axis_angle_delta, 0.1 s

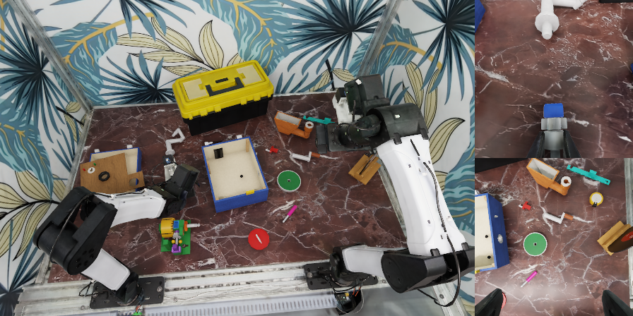R 270 -283 303, 49 2 -87, 0 -100 -2, 92. L 325 171 40, 69 12 -72, 21 -98 4, 19. Camera -139 -7 882, 55 -3 -84, -8 -100 -1

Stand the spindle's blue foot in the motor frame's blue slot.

right position: 0.0 0.0 0.0; gripper: 9.2
left position: -2.5 1.2 1.2; rotation: -0.72 0.61 0.33 21.7; gripper: 0.0
